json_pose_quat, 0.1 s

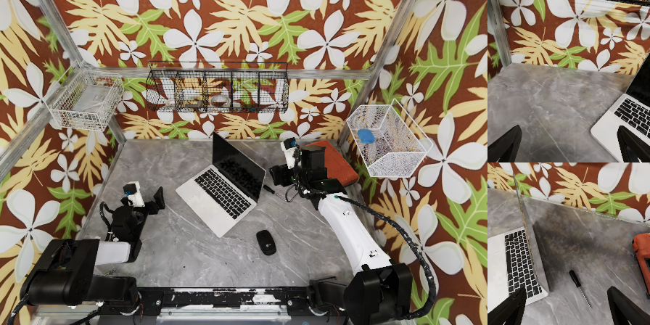R 379 -194 244, 74 36 -57, 39 -92 -8, 81. L 351 300 129, 99 -1 -14, 1 -99 12, 94. Camera -118 -57 882, 63 -1 -78, 0 -100 1
{"right": {"position": [0.379, -0.194, 0.244], "rotation": [0.126, -0.872, -0.160, -0.446], "gripper": 0.081}, "left": {"position": [0.351, 0.300, 0.129], "rotation": [0.043, 0.753, 0.045, 0.655], "gripper": 0.094}}

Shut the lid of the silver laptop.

{"right": {"position": [0.381, -0.171, 0.254], "rotation": [0.151, -0.877, -0.169, -0.424], "gripper": 0.080}}
